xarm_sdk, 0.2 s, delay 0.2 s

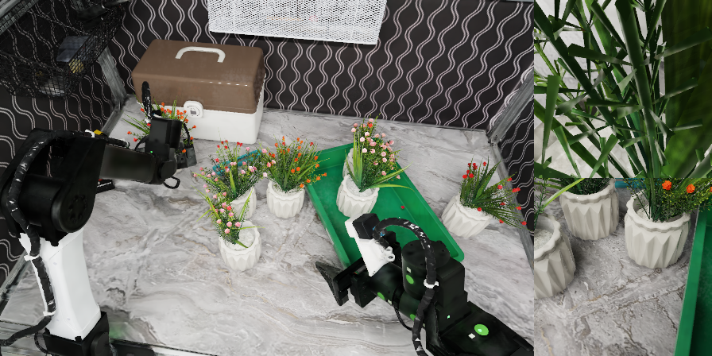R 218 -119 148, 64 62 -46, 69 -72 -2, 100. L 491 332 44, 69 36 -62, 43 -90 -4, 99. Camera -75 -21 720, 61 9 -79, 14 -99 0
right.set_servo_cartesian([218.1, -118.9, 148.4, -177.7, -62.6, 41.8])
right.set_gripper_position(846)
left.set_servo_cartesian([491.2, 332.2, 44.2, -176.3, -51.5, 22.9])
left.set_gripper_position(845)

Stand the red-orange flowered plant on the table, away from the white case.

right.set_servo_cartesian([205.5, -49.9, 132.2, -177.5, -65.6, 58.6])
right.set_gripper_position(850)
left.set_servo_cartesian([503.8, 331.9, 60.5, -179.3, -53.9, 24.4])
left.set_gripper_position(427)
